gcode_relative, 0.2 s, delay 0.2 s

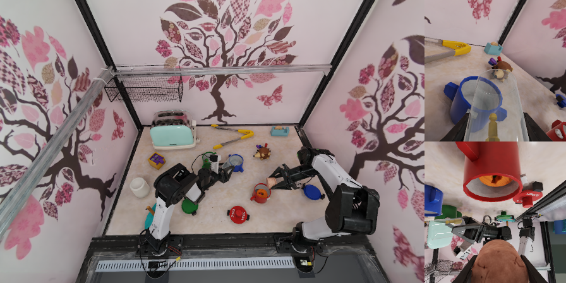R 217 -207 159, -3 78 -63, -100 -1 3, 47. L 348 -20 94, 63 -77 -7, -67 -59 44, 53. Camera -139 68 879, 65 0 -76, -2 -100 -1

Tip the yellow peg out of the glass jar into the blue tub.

T1 G91 G1 X0.4 Y-0.1 Z0.0 A0.0 B0.0 C0.0 S1.2
T2 G91 G1 X1.1 Y-0.9 Z2.0 A1.3 B1.7 C0.2 S12.2
